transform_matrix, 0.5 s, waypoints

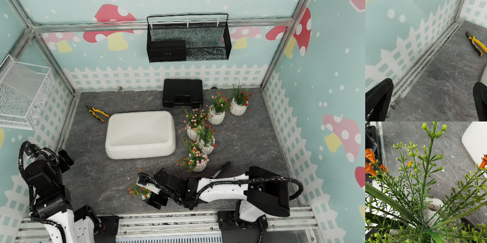R 115 73 94, 22 72 -66, 96 -29 1, 85. L 211 436 233, 77 52 -37, 56 -83 0, 91. Camera -133 -45 957, 56 -3 -83, -4 -100 1
right matrix: 0.184 0.958 0.221 0.115 0.631 -0.288 0.721 0.073 0.754 0.007 -0.657 0.094; gripper: 0.085
left matrix: 0.307 0.557 0.772 0.211 0.205 -0.831 0.517 0.436 0.929 -0.001 -0.370 0.233; gripper: 0.091

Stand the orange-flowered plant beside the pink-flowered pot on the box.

right matrix: 0.327 0.854 0.405 0.283 0.543 -0.521 0.659 0.151 0.774 0.005 -0.634 0.189; gripper: 0.063
left matrix: 0.307 0.557 0.772 0.211 0.205 -0.831 0.518 0.436 0.930 -0.001 -0.369 0.233; gripper: 0.092
